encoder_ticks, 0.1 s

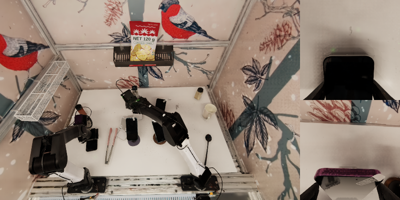R joints 44 136 121 -36 30 31, 487 49 134, 73 1 -69, 3 -100 1, 91. L joints 11 90 39 -21 1 0, 289 358 14, 30 6 -95, 18 -98 0, 71. Camera -120 -48 902, 63 0 -78, -2 -100 -2
2549,3601,3428,1638,2389,2395,91,2170,3074,2493,1809,2059,2044,71

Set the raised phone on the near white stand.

2567,3553,3398,1615,2399,2415,92,2169,3075,2497,1799,2067,2041,55
